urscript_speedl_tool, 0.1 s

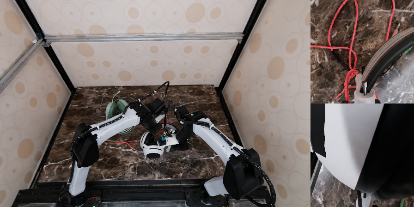R 77 735 318, -45 87 -17, -33 2 95, 15. L -2 751 441, 21 95 23, 71 1 -70, 20. Camera 880, 0 77 64, 100 0 0

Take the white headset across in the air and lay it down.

speedl(in_tool([-0.005, 0.000, 0.013, -0.03, -0.10, -0.03]), a=5) # right
rq_move(255) # right
speedl(in_tool([0.010, 0.004, -0.013, 0.03, -0.03, -0.06]), a=5) # left
rq_move(255) # left
